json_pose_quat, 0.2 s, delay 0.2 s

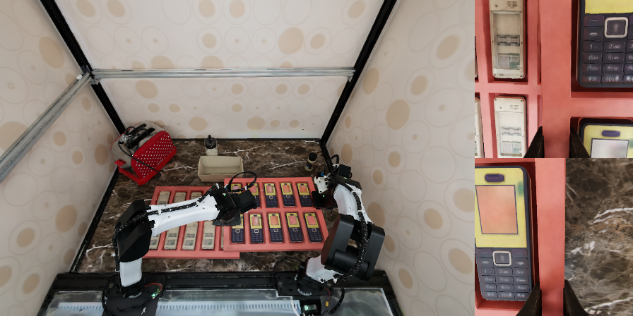R 280 -401 90, 26 4 -96, 1 -100 -4, 21. L 218 -19 92, 30 4 -95, 1 -100 -4, 22. Camera -129 -55 885, 64 -1 -77, -1 -100 0
{"right": {"position": [0.280, -0.401, 0.090], "rotation": [0.021, -0.991, -0.002, -0.133], "gripper": 0.021}, "left": {"position": [0.218, -0.019, 0.092], "rotation": [0.018, -0.988, -0.004, -0.151], "gripper": 0.022}}

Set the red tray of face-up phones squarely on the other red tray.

{"right": {"position": [0.278, -0.337, 0.087], "rotation": [0.012, -0.991, 0.011, -0.134], "gripper": 0.010}, "left": {"position": [0.222, 0.044, 0.085], "rotation": [0.015, -0.989, 0.001, -0.144], "gripper": 0.009}}
